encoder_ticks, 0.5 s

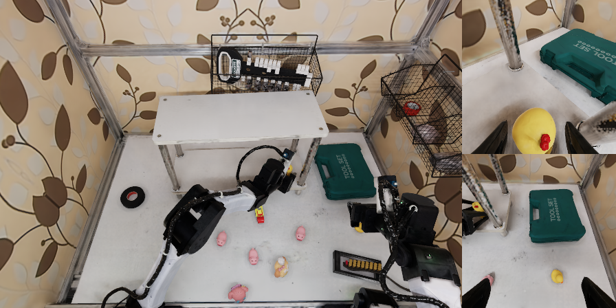R joints -10 37 43 -41 -7 -7, 241 -323 221, 82 -1 -57, -1 -100 0, 93. L joints -47 132 90 15 -5 -3, 454 -144 97, 69 -59 -43, -65 -76 0, 58. Camera -117 51 882, 64 1 -77, -1 -100 -2
1937,2475,2532,1586,1972,1972,93,1513,3554,3077,2224,1986,2015,58

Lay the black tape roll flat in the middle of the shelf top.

1937,2475,2532,1586,1972,1972,93,1525,3451,2985,2281,1998,2051,59
